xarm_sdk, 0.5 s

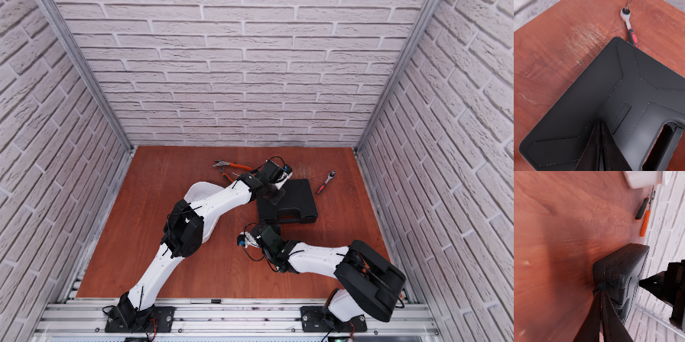R 284 -101 50, 74 10 -66, 66 2 75, 0. L 430 -150 77, 41 -43 -80, -72 -69 0, 0. Camera -104 -48 901, 62 -1 -79, 0 -100 2
right.set_servo_cartesian([284.4, -101.4, 50.3, 131.6, -3.1, 95.2])
right.set_gripper_position(0)
left.set_servo_cartesian([430.2, -149.7, 76.5, -179.8, -36.6, -46.4])
left.set_gripper_position(0)

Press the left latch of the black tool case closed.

right.set_servo_cartesian([277.6, -110.3, 23.5, 135.5, 0.5, 94.2])
left.set_servo_cartesian([419.1, -136.5, 51.5, -179.6, -34.5, -46.3])
